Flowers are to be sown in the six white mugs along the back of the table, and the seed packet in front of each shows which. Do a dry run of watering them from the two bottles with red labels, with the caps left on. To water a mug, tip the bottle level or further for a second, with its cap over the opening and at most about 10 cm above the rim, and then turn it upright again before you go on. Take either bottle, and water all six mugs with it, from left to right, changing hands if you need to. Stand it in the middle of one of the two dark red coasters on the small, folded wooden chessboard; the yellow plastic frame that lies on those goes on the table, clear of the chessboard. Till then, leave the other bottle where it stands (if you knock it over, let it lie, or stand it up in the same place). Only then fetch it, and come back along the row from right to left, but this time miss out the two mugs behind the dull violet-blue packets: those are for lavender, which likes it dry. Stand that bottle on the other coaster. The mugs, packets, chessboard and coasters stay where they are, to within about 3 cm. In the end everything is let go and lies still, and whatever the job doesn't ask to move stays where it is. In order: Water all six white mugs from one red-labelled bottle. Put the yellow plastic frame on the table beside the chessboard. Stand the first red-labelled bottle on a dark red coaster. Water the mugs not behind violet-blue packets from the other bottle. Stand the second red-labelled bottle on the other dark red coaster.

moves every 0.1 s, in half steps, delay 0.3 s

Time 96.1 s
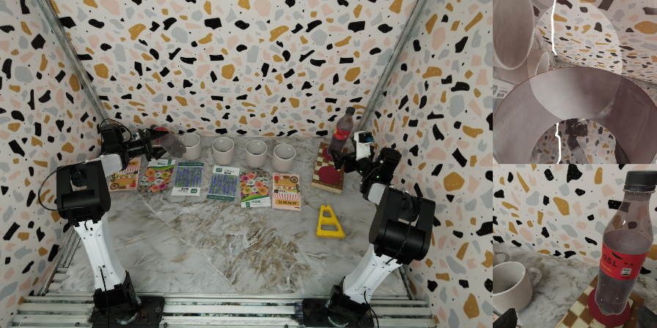C551 R591668408468519593595501532094 L430674419587511548498403526060

L500498500646518580490
L500498500651518582490
L502498500653518584490
L500498500653518584490
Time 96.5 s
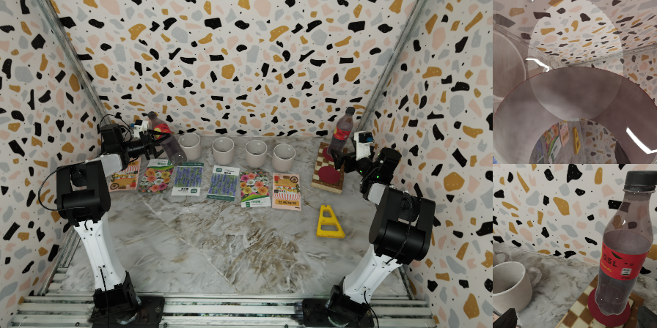C551 R591668408468519593595501532094 L430674420587511548529410468060

L474490493620506570490
L445482487587492553490
L441480485556486533490
L427468490533476522490
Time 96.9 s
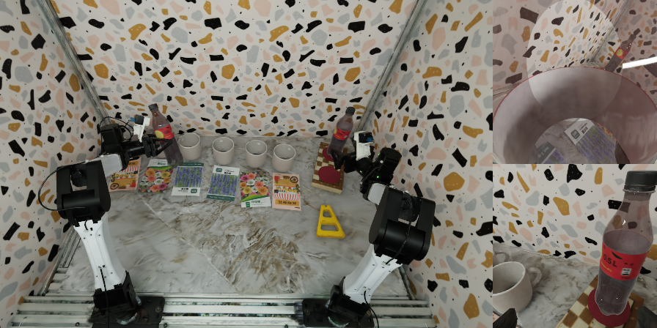C551 R591668408468519593595501532094 L430673420587511548549467419060

L426446498523470515490
L446442501517476509490
L459446516502476498490
L470456532485478485490
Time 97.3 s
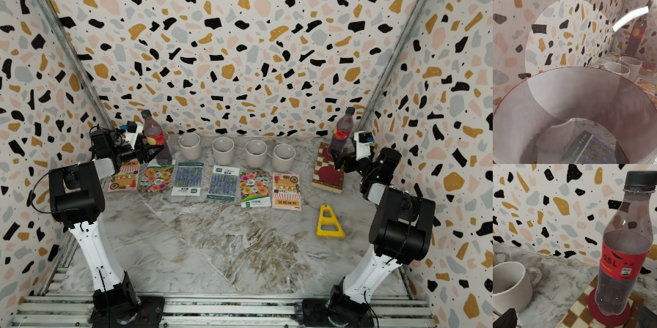C551 R591668408468519593595501532094 L418675419581513557558487420060

L470460546473476475490
L467460556468474470490
L467478560462474464490
L467498558456474458490
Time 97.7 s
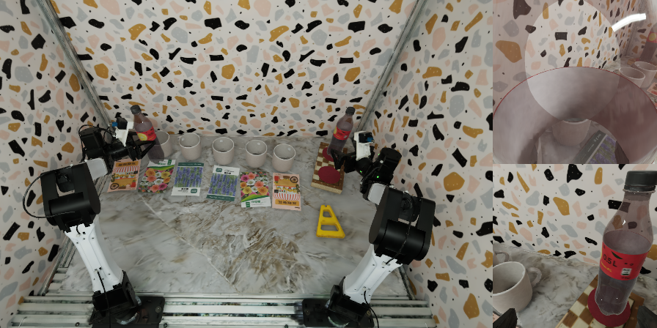C551 R591668408468519593595501532094 L412669422576511564565484426060

L476506541433476438490
L485504525413476416490
L493498510399478401490
L494496508394478393490
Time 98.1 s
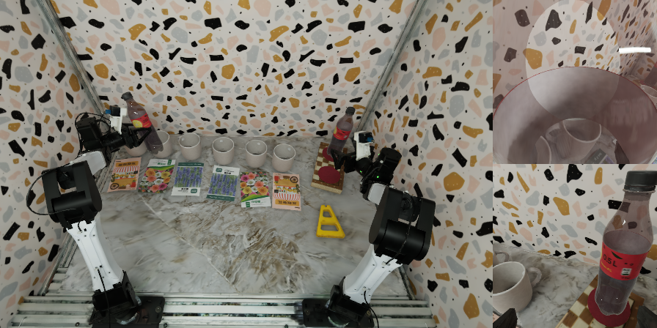C551 R591668408468519593595501532094 L408666430572510569567460437061

L496496508390478390490
L496494508390478388490
L496494506388478386490
L494494506388478386490
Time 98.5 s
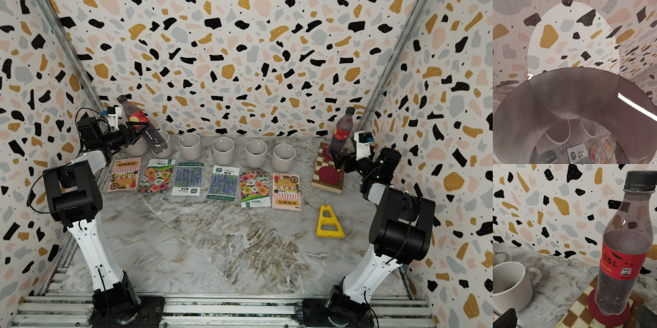C551 R591668408468519593595501532094 L408667431571511570539411475061

L496494506419482416490
L496494508449486449490
L496494506475490473490
L496494506487492487490
